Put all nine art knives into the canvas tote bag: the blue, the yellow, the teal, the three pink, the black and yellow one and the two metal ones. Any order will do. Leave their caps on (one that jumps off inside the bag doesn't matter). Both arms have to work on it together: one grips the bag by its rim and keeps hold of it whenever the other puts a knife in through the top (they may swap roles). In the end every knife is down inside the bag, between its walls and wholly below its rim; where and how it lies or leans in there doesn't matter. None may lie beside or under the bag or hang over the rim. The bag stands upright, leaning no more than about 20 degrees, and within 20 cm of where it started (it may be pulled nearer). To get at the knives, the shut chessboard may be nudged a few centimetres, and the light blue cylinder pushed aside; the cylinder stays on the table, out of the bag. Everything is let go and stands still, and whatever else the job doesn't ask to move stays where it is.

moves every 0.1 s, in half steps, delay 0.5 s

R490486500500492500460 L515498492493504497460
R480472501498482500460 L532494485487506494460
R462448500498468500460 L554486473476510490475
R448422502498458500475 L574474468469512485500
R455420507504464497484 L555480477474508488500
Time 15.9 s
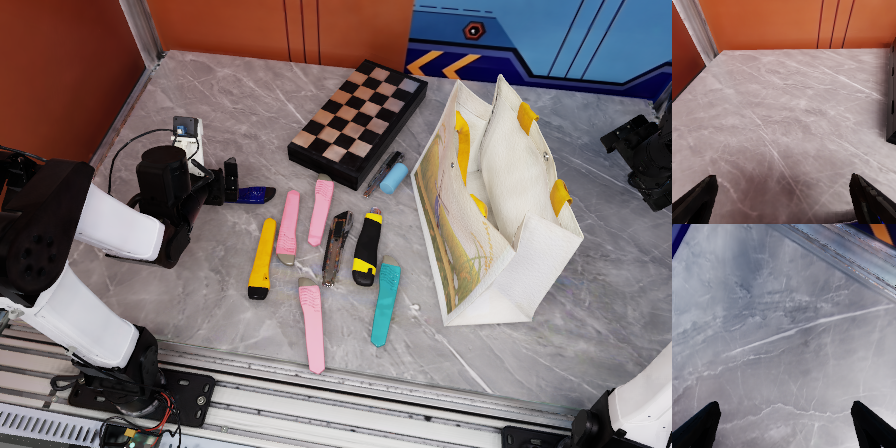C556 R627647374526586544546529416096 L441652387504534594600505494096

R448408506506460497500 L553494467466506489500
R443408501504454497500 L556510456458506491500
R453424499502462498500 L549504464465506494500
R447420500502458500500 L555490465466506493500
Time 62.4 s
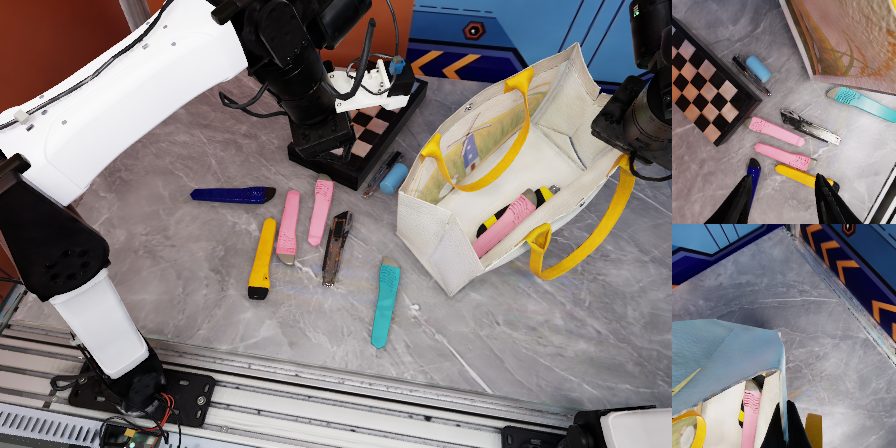C556 R594601348540578549572506431004 L499610356532592524520518404047

L418548530499506516500
L406562532497504519500
L415550526497502517500
L419550523497504517500
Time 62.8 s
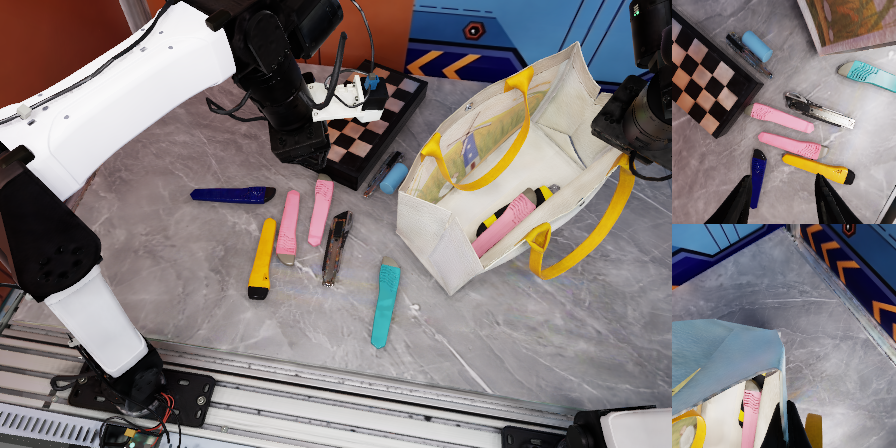C556 R594601348540577549572506431004 L491617360528594521515517403047

L419554525494506515500
L407570525491506518500
L416562520491504518500
L418570519489504518500
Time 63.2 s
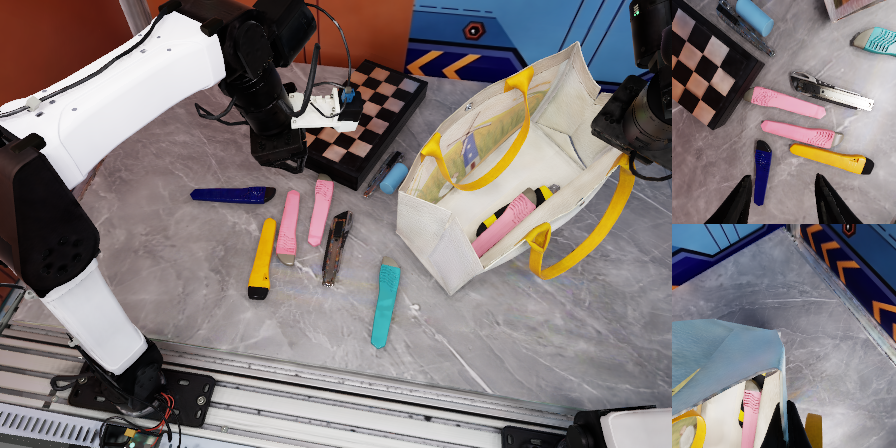C556 R594601348540577549572506431004 L484625364524595517511515402047

L418572517486506516500
L406582521484506517500
L417570513486504514500
L418568509486506514500
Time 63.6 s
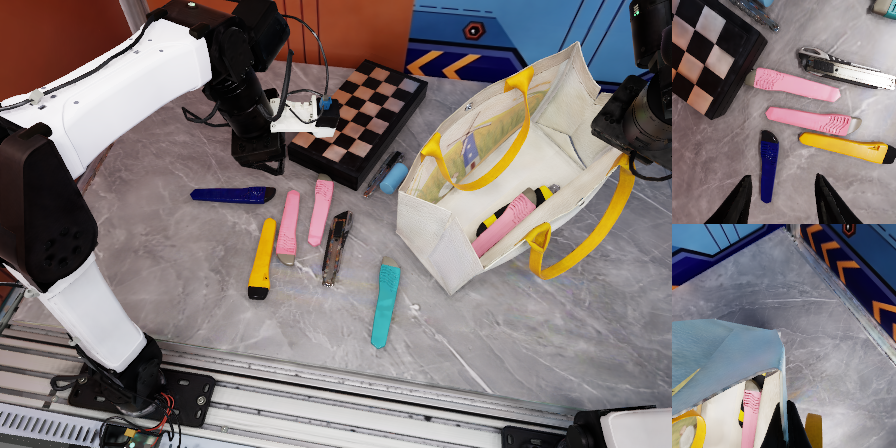C556 R594601348540577549572506431004 L477630368523596516508515401047

L422564507486506512500
L418568507484504513500
L419568503482502513500
L432554493484502511500
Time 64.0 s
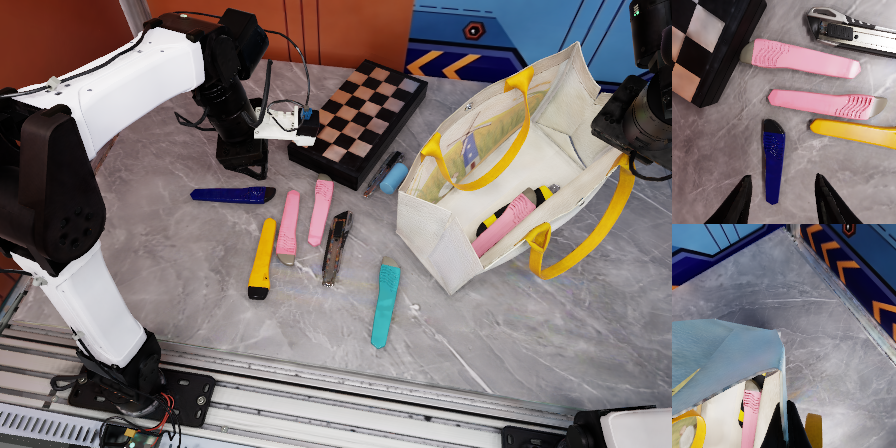C556 R594601348540577549572506431004 L468639373520597511504511401047

L439544488485504510500
L443540485485502508500
L443540485485500508500
L444540483484498511500
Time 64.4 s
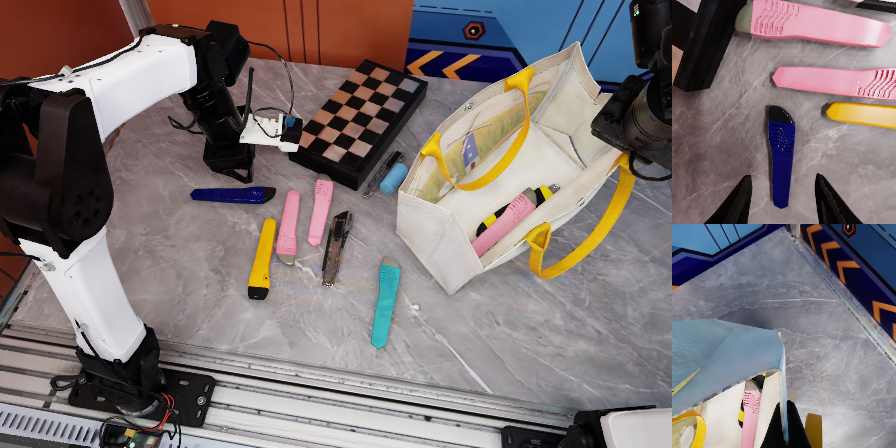C556 R594601348540577549572506431004 L461647377519598508500508400047

L446538480484498511500
L448536478484498511500
L446534480484498511500
L446532480485498508500
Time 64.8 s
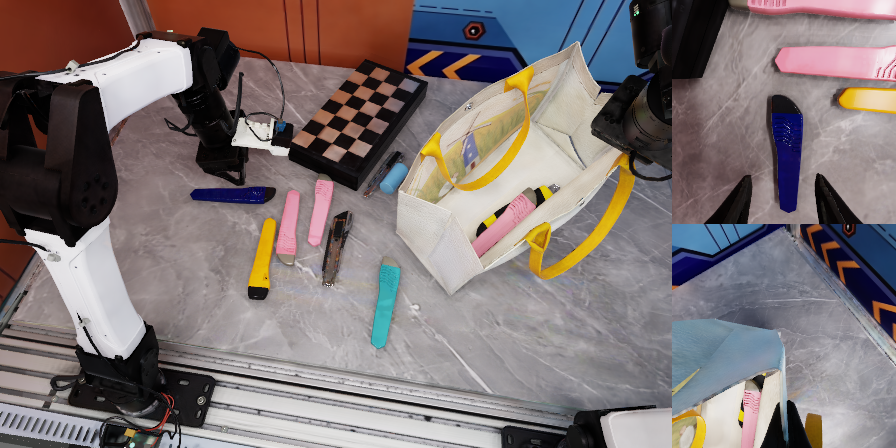C556 R594601348540577549572506431004 L458651380520598506497507400047

L450528480485498508500
L456522477487496508500
L459520474485496510500
L461520474485496510500
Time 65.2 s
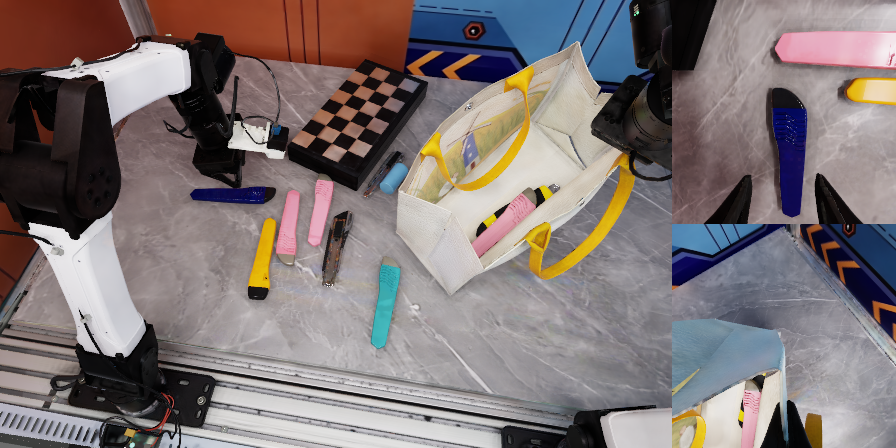C556 R594601348540577549572506431004 L456654381519598504496505400047

L459520474485496510500
L459518474485496510500
L463516474487496510500
L472514476489496508500
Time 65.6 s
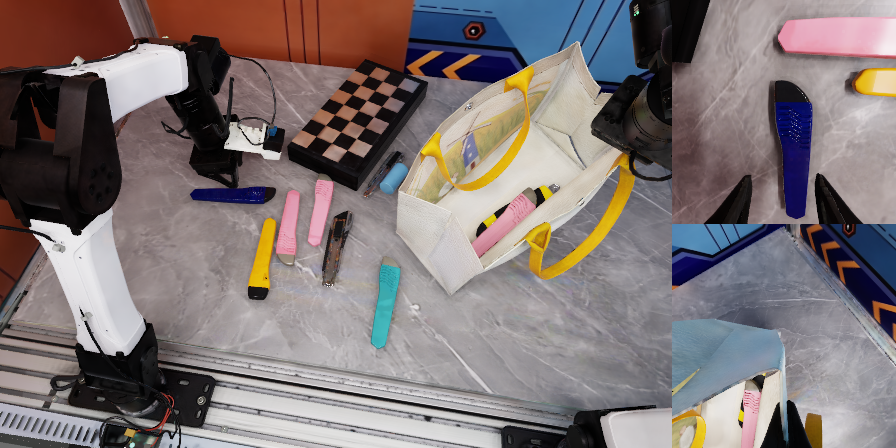C556 R594601348540577549572506431004 L454655382520598504495505400047

L483510483493498507500
L492502491
L496500499
hold
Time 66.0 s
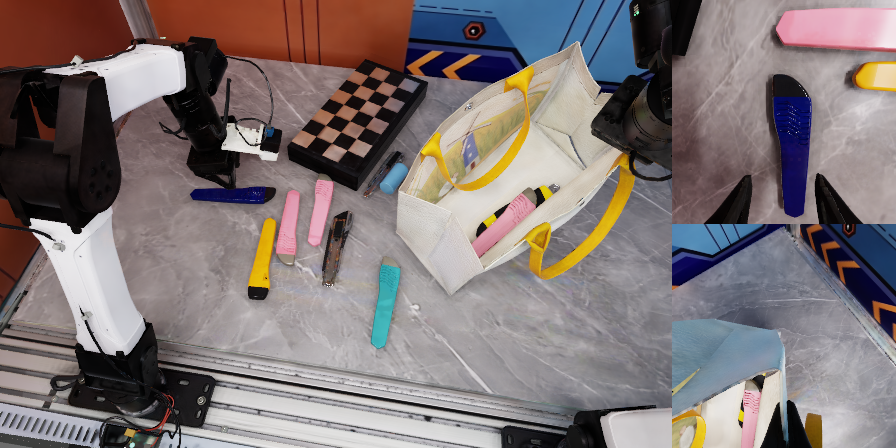C556 R594601348540577549572506431004 L452656381519598502496503400047

hold
hold
hold
L503516504
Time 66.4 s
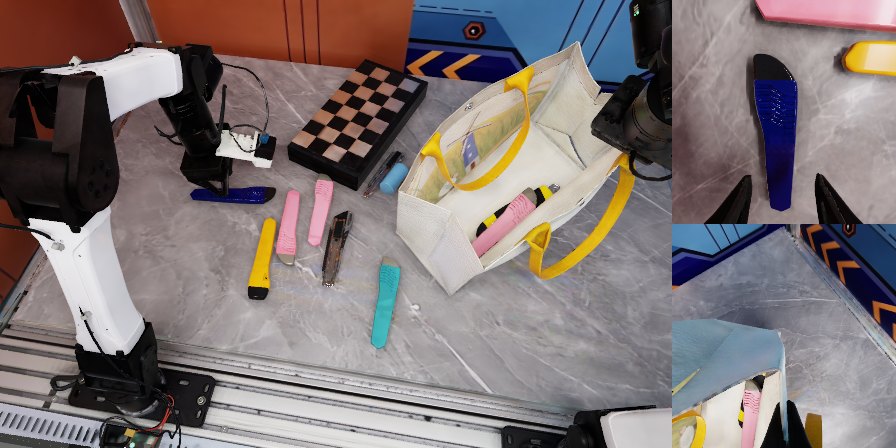C556 R594601348540577549572506431004 L450658378515599498497499400047

L505530503500502498500
L507538507
L508528511
L508524513
L508518515506502497500
L510520513
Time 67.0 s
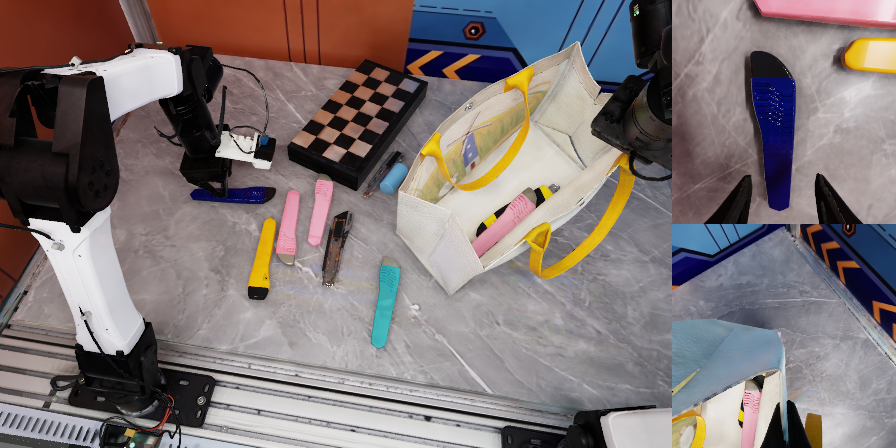C556 R594601348540577549572506431004 L449658378515599498497499400047

L510522511
L510522509
L512522510
L512518510
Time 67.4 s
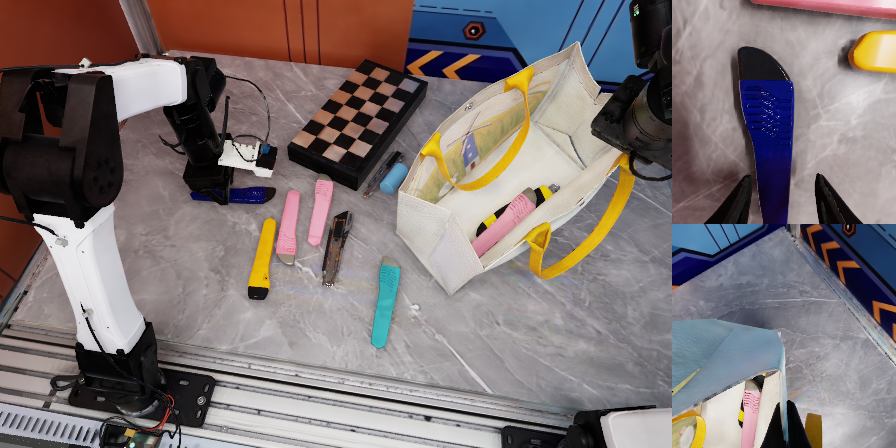C556 R594601348540577549572506431004 L449663378515599496497497400047

L512512510
L510508509
L510504509
L509504507
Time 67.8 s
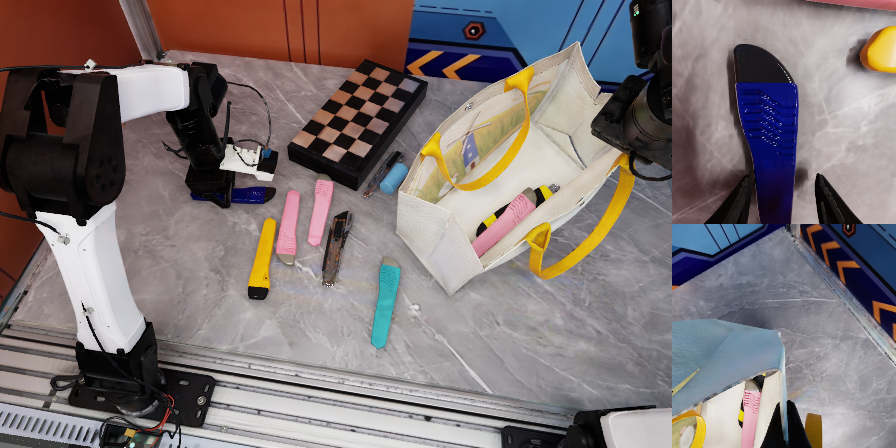C556 R594601348540577549572506431004 L449666378515599497497497400047

L509504505
L509504505
L507504503
L507504503
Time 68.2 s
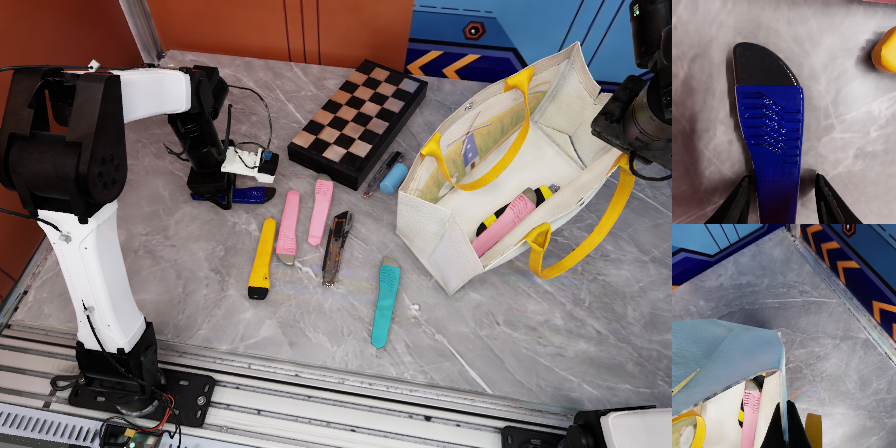C556 R594601348540577549572506431004 L449667378515599497497498400047

L506502501
L506500501
L506500501
L506500499
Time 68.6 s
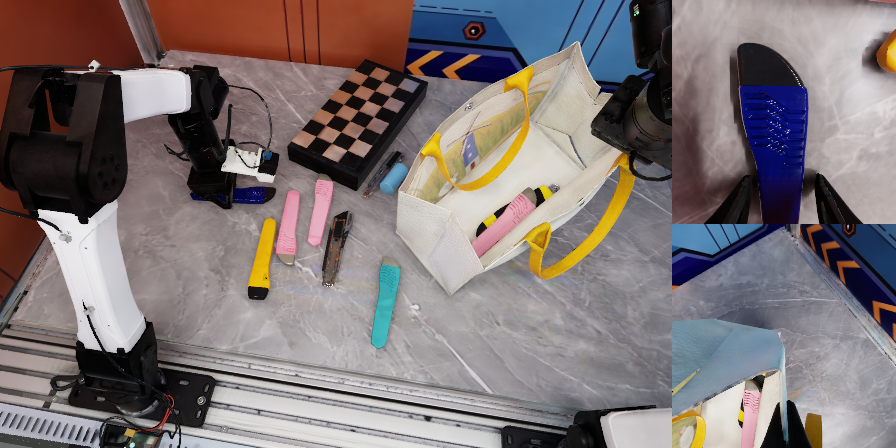C556 R594601348540578549572506431004 L450668379515599498497498400047

L506500499
L504500501
L504500499
L504500499
L504500501
hold
L496500499
L494500499
L494500499
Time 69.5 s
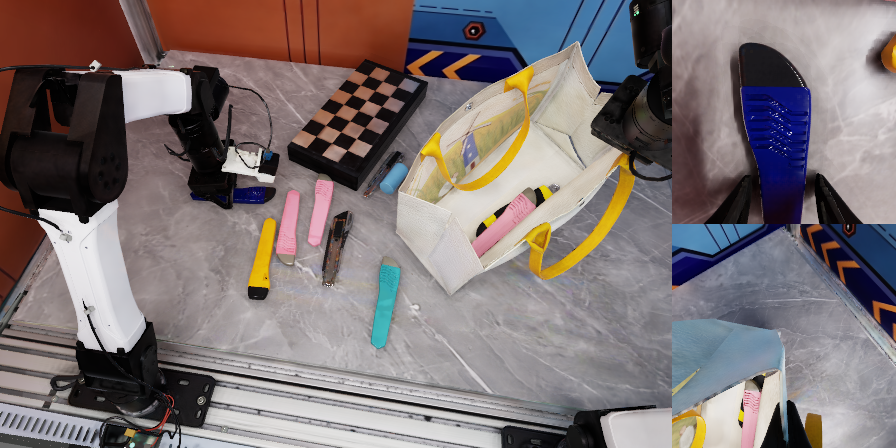C556 R594601348540578549572506431004 L450668379515599498497499400047

L494500499500498502460
L496500499500498502460
L496500499500498502472
L496500499500500502473
L496500499498500502473
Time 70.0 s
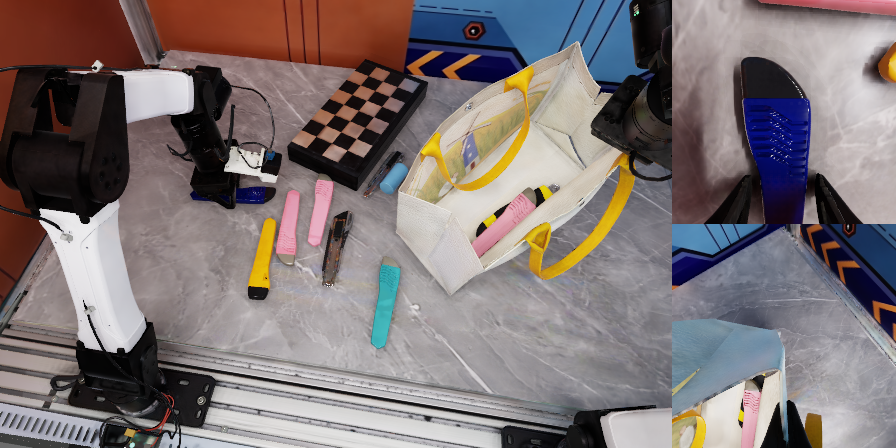C556 R594601348540578549572506431004 L451668379516599499496499400047

L500474498500498502490
L501448496
L518406489504496501490
L535364488512492500490
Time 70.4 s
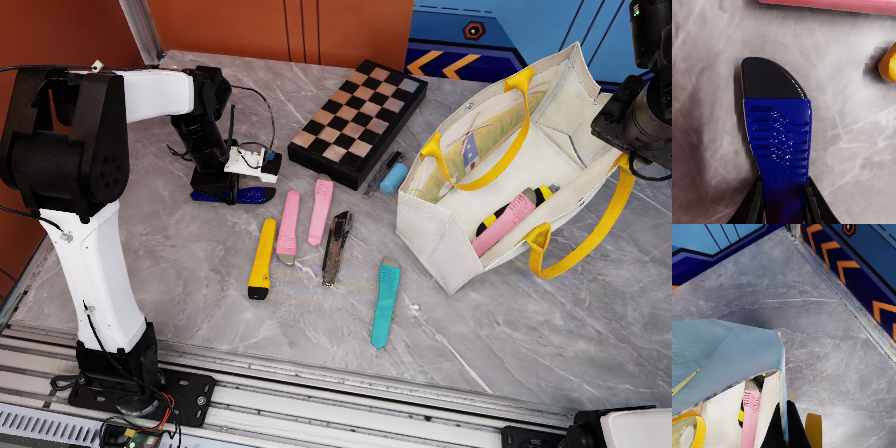C556 R594601348540578549572506431004 L451668379516599499496499400028

L561340486522490498490
L575336478526486498490
L582352468525480494490
L583368462523476492490
L583372464522474488490
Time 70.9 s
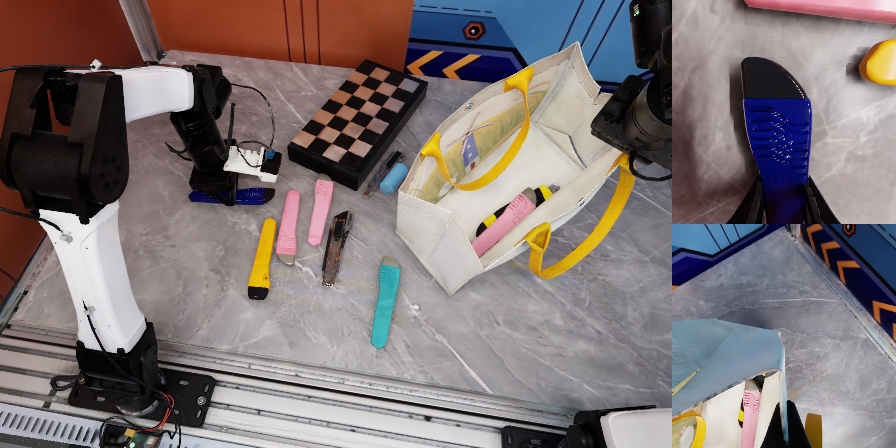C556 R594601348540578549572506431004 L452665377516599496497496400028

L586368468526472486490
L586364470525470480490
L586364470526470475490
L586364470524468472490
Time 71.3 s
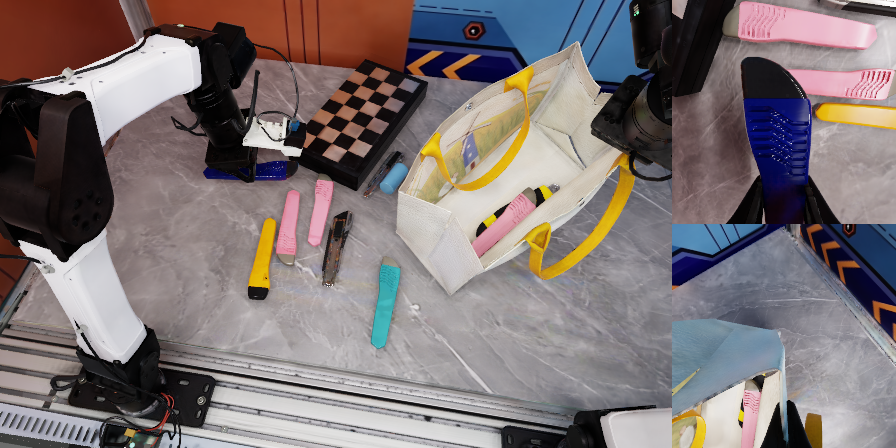C556 R594601348540578549572506431004 L465643373518598508500508400028

L588364469521468470490
L588366469519468467490
L586368470517470465490
L586380470514470463490
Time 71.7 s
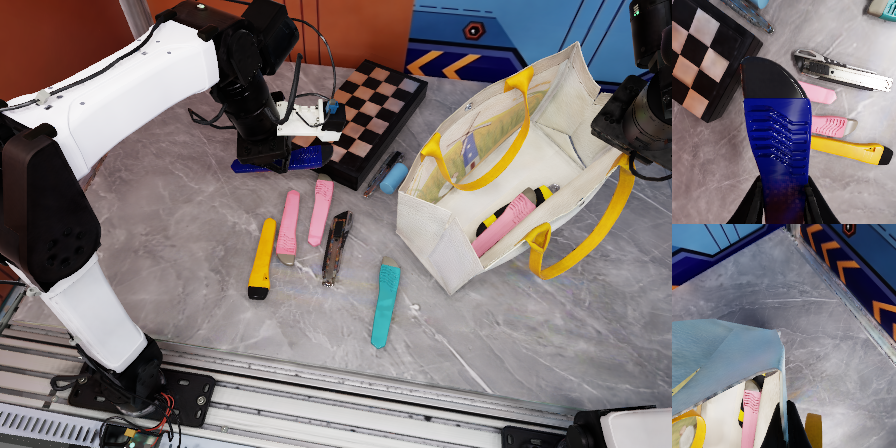C556 R594601348540578549572506431004 L481628366523596517508515402028

L587388472510470462490
L591402473506472463490
L593408475504472461490
L588416478502472461490
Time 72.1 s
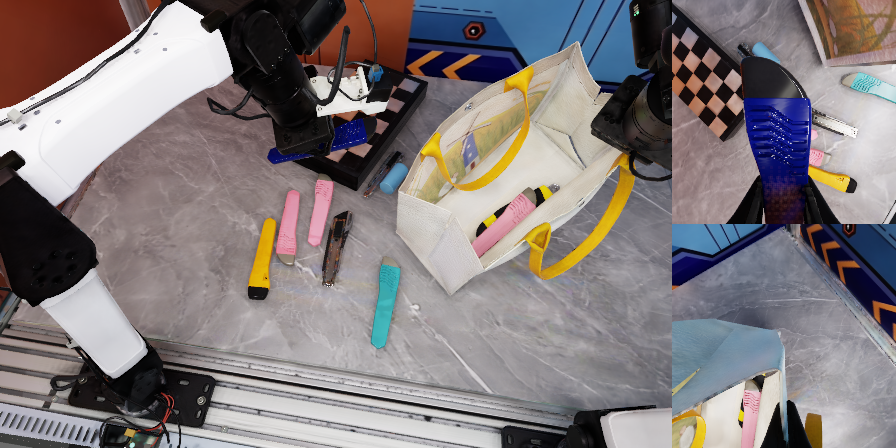C556 R594601348540578549572506431004 L496611359533590527520521404028

L580420479502474463490
L569426487502476465490
L571430490502478465490
L576436492502478463490
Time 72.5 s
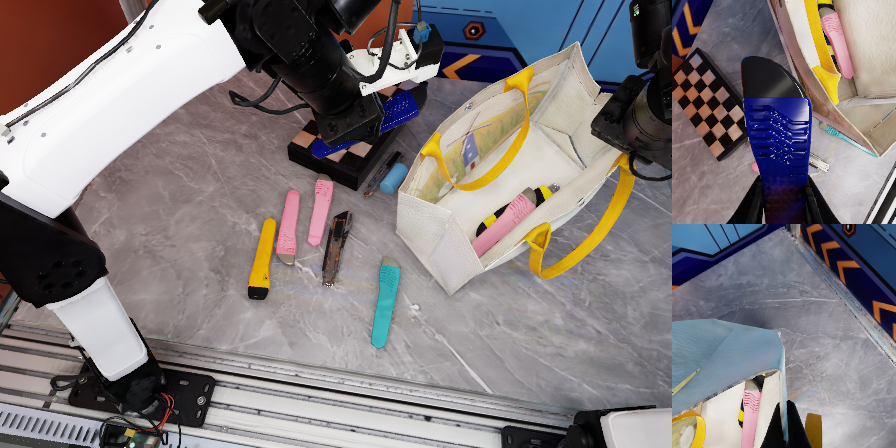C556 R594601348540578549572506431004 L512597352545583532532519407028

L578438493502478463490
L587448498500478464490
L594454507500478462490
L591460512502478463490
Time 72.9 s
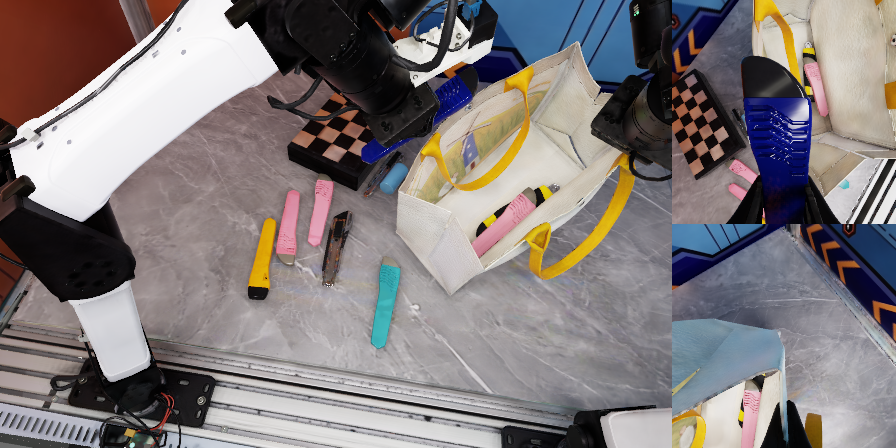C556 R594601348540578549572506431004 L524590346553577534541511410028

L586478518503480467490
L585488523503480467490
L579488528503482469490
L574504531504482473490
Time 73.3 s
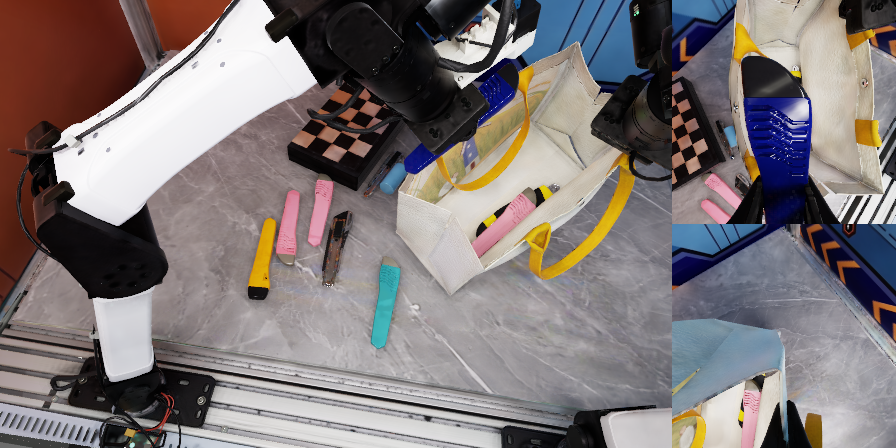C556 R594601348540578549572506431004 L534588342558574534547504412028

L570520529503484479490
L563524526505486481490
L557530527506488485490
L551536528508490487490
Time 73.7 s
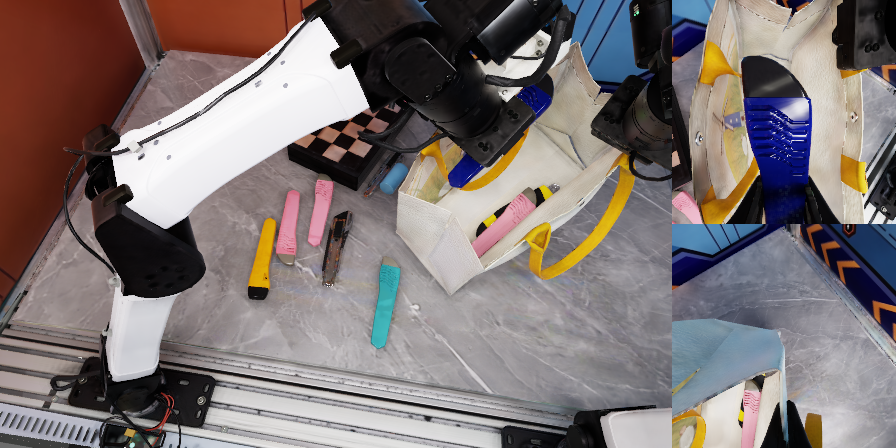C556 R594601348540578549572506431004 L548592342561571535554495416028

L547532529508492489490
L550534530510492488490
L554534534512492488490
L552530532512494488490
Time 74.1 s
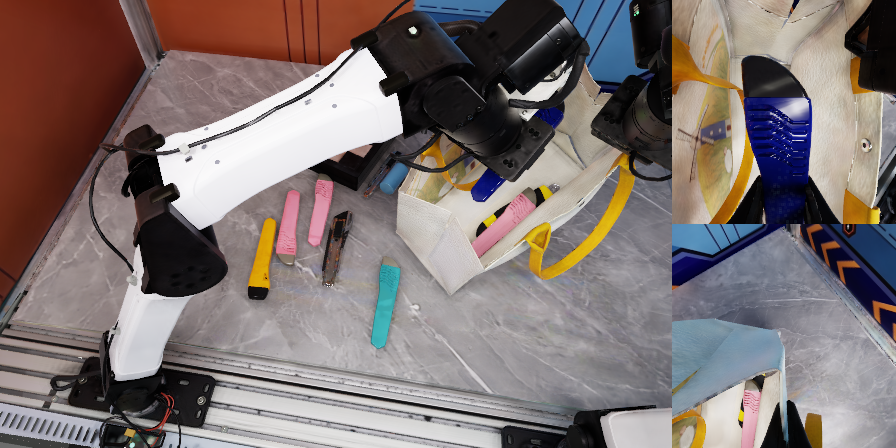C556 R594601348540578549572506431004 L555602344560571536558491419028

L554534534512494488490
L556536533514494488490
L554528534514494488490
L554526534516496487490
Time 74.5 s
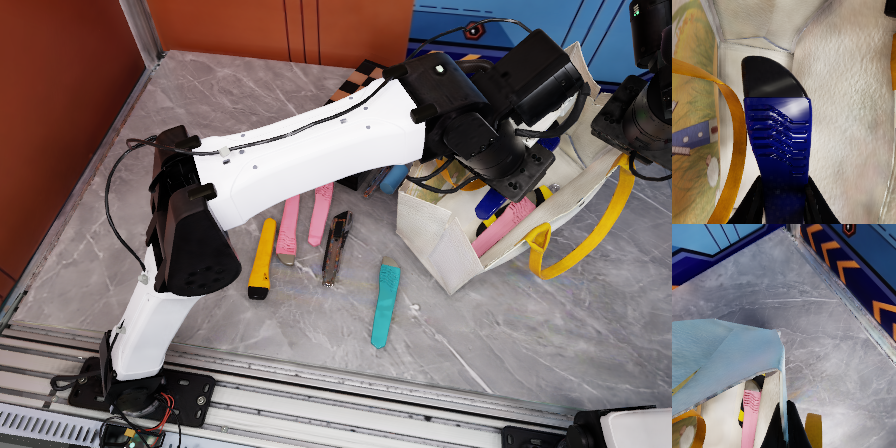C556 R594601348540578549572506431004 L560614346558573535560491420028

L552518532516496487490
L550506530516496485490
L547498527516498487490
L540482524516498485490
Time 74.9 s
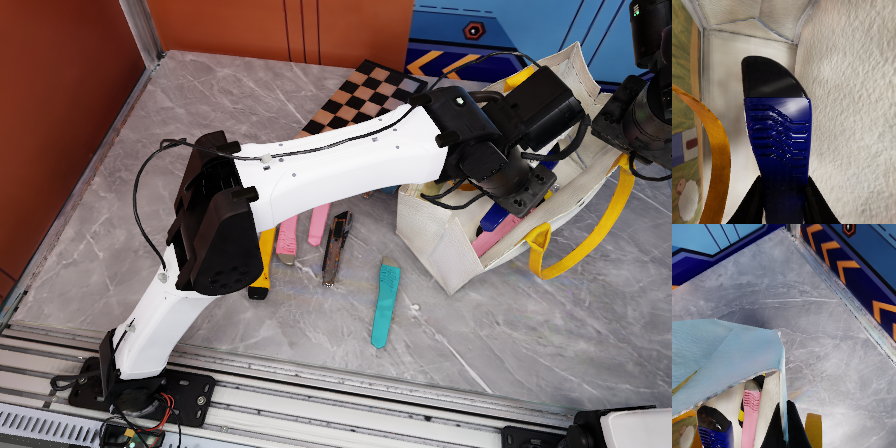C556 R594601348540578549572506431004 L565626349556574536561493421028

L540470524517498483490
L540462522517498483490
L540466522516498483490
L540470520516498483490
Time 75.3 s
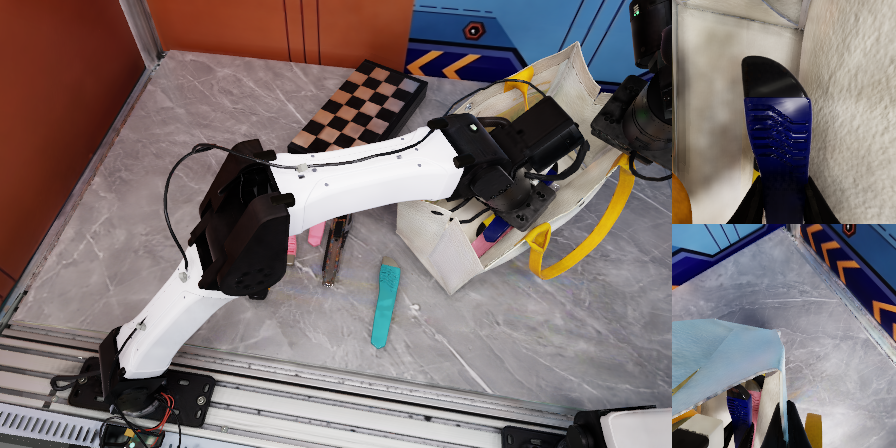C556 R594601348540578549572506431004 L569635351555575537561494421028

L537474518514498484490
L539474516514500484490
L539474516512500484490
R496500503 L535474515512500486490
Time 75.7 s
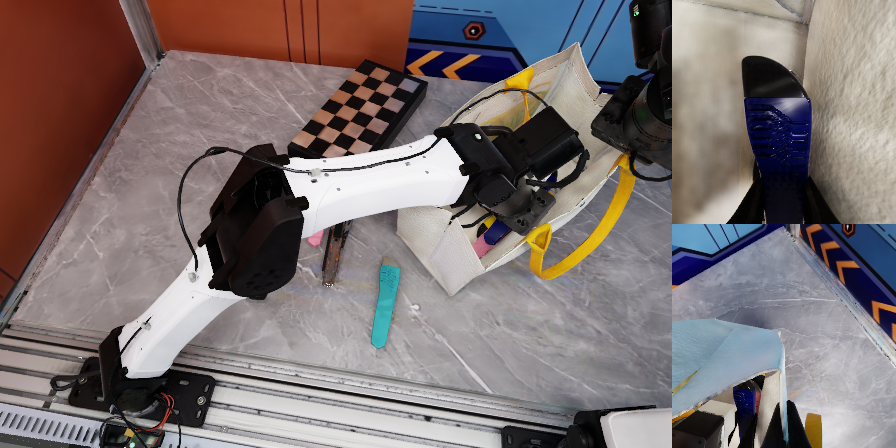C556 R594601348540578549572505431004 L571640352554575538562496421028

R496498501 L533474513512500486490
R496498501 L531474513512498486490
L531474513512498486490
L531474513512498486490
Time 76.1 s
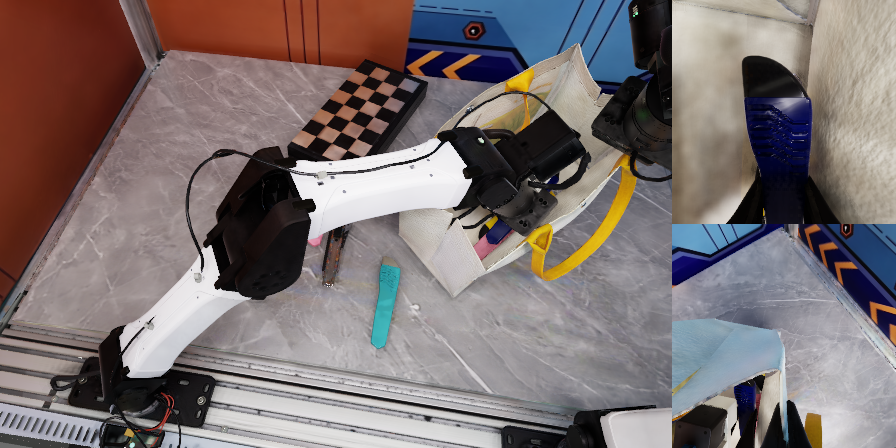C556 R594601348541577548572504431004 L572641353554575539562496421028

L531474513512498486490
L528474512510498486490
L524476510508500487490
L519478507506500489490
L512482502503500491490
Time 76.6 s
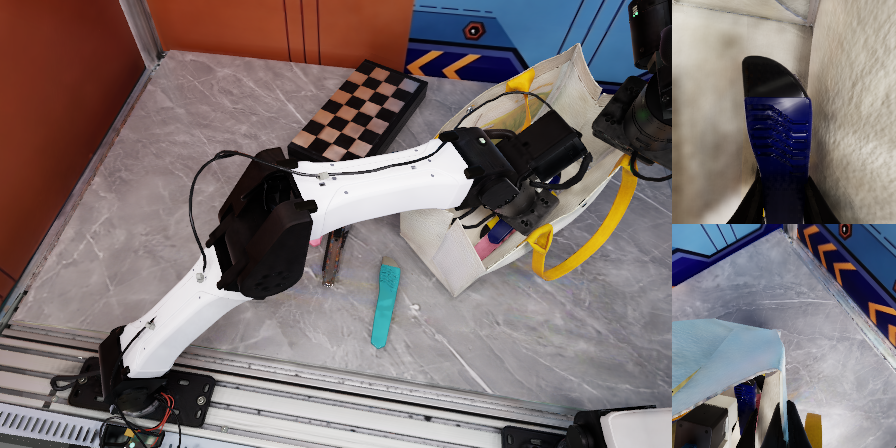C556 R594601348542577548572504431004 L573641354554574539561497421028

L506488499
L501492496
L499494494
L499496494
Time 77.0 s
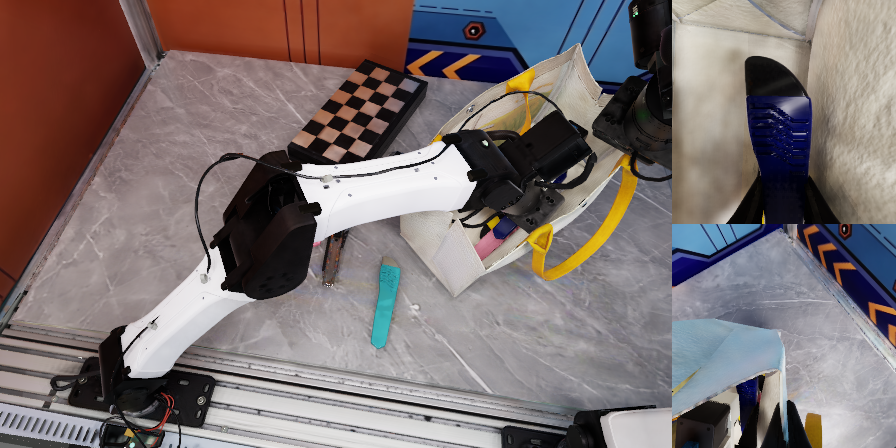C556 R594601348542577548572504431004 L576640355557571543562498421028

L499496494
L497498494
L497498494
L497498494
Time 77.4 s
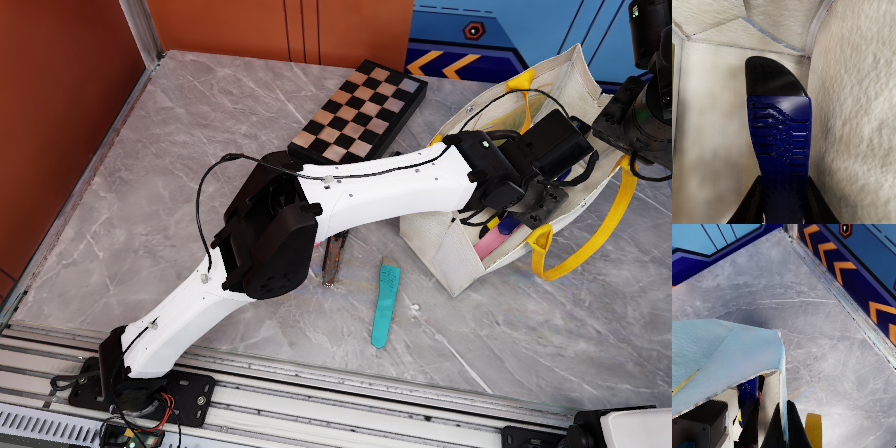C556 R594601348541577548572504431004 L577639356558568545562498422028

L497498494
L497498494
R500498502 L497498494
R501496504 L497498496
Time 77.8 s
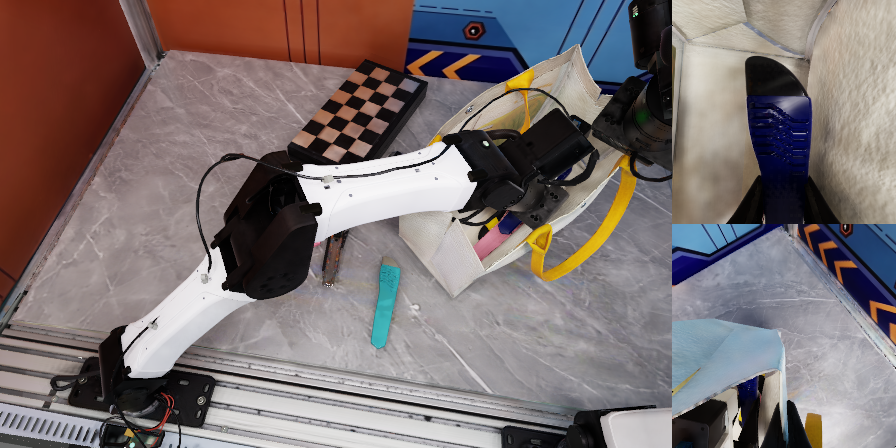C556 R594601348541578548572504431004 L577638356558568545562498422028

R501498504 L497498496
R501498504 L497498496
R501496504 L498498498
R501496504 L498498498
R501496504 L498498498
R501496504 L498496498
R501496504 L498498498
R501496504 L498498498500500502522
R501496504 L498498498500500502522
R501496504 L498496498500500500520
R499496506 L505494493
R499496506 L505494493
R499496504 L505494493
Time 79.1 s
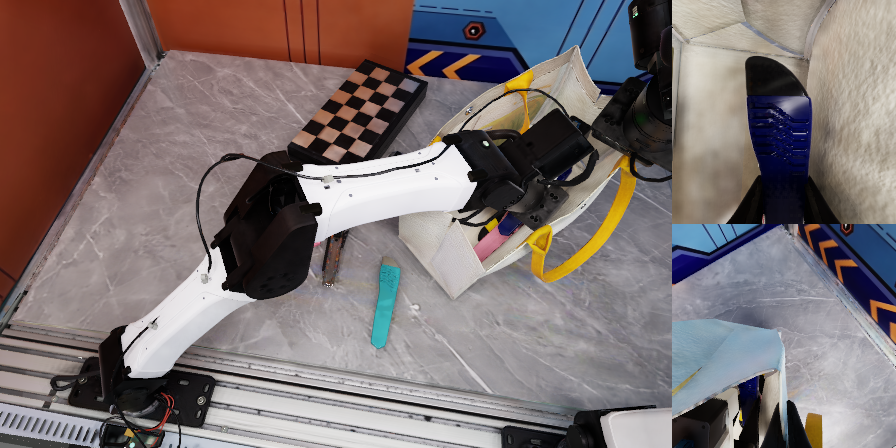C556 R594601347541578548572505431004 L577639356558568544562497422029

R499496504 L497476492
R499496504 L490456489501500496500
R499496504 L476424488501498494500
R501498504 L466400487501496492500
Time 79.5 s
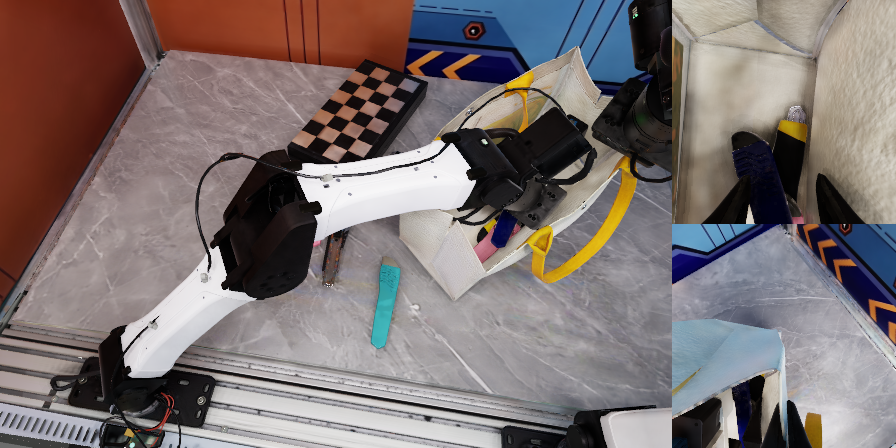C556 R594601347541578547572504431004 L576639357557569544563497422049

R502500498 L456390489501492492500
R503504491 L449396496501490496500
R507508483489502496497 L438406508502484498500
R509508480489502496497 L434408515500482500500
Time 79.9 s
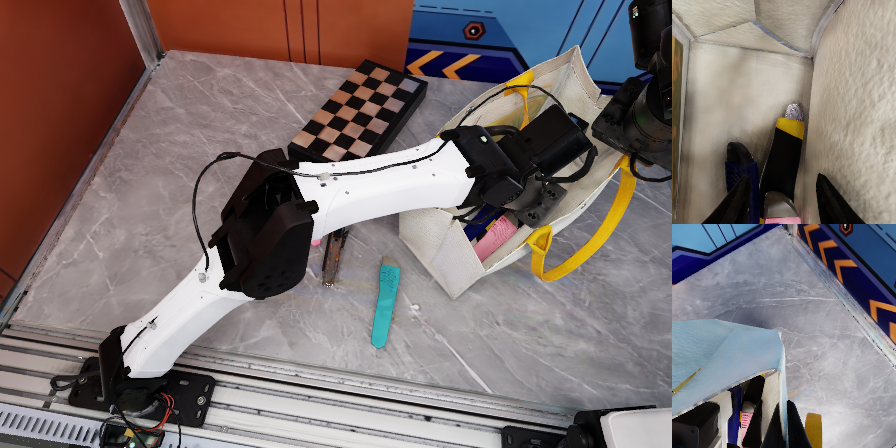C556 R594601348541578548572505431004 L575636356558569544563497422049

R509508480489502496497 L422406519500478500500
R509508480489502496497 L418398517502478500500
R510506484491502495497 L400408518500474502500
R509502490493502495497 L387418518499472504500
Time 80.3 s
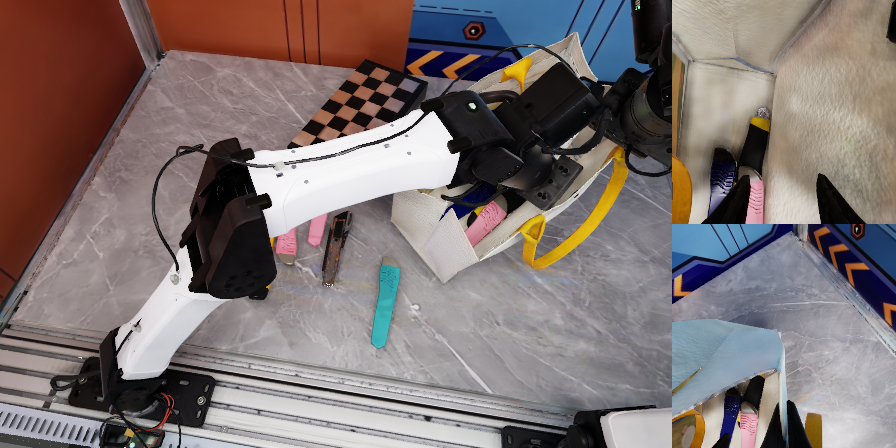C556 R593600350538576552572511432004 L572617350564565541561491421049

R507500495 L380448536496468511500
R504500499 L383472552494466513500
R502504502 L395492564494464515500
R500504502 L395514580493462517500
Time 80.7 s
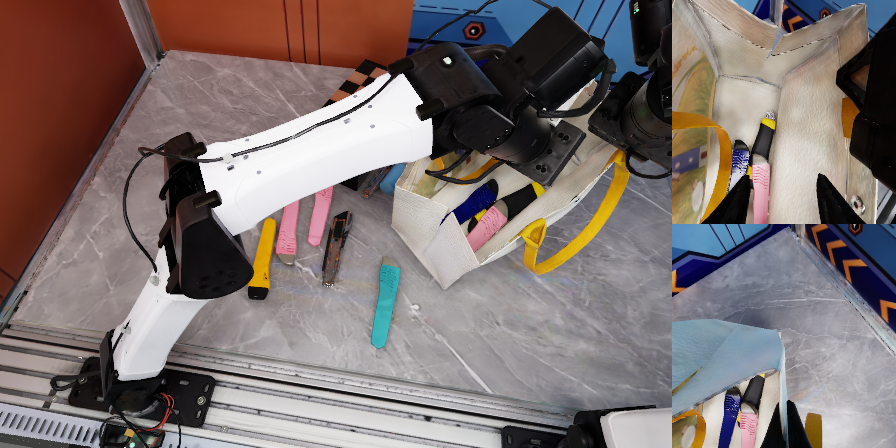C556 R593601349538578550572508431004 L564601347565563542563486423049

R500504502 L396520586491460518500
R500504502 L402520583493462517500
R500504502 L400528583491462518500
R498504502 L402530581490464516500
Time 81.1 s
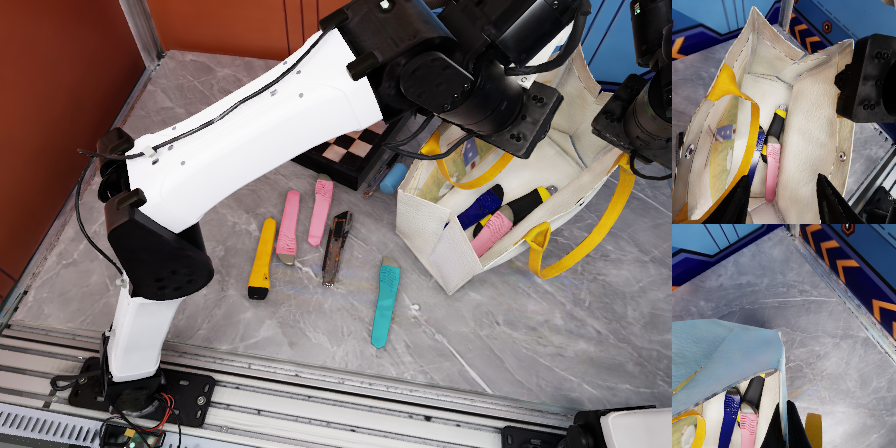C556 R594600348540578548572506431004 L550588344563564543567482428049

R498504502 L407530576490466514500
L406544572490466516500
L410560567489466518500
L415566562489468518500
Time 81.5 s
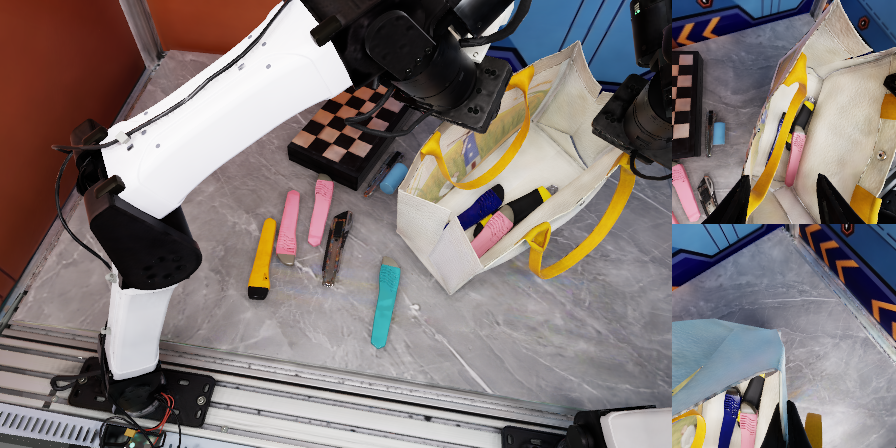C556 R594600348540578548572506431004 L538590352554571546577482439049

L421572562489468518500
L424576557491470518500
L427576552492472515500
L433580549494474513500
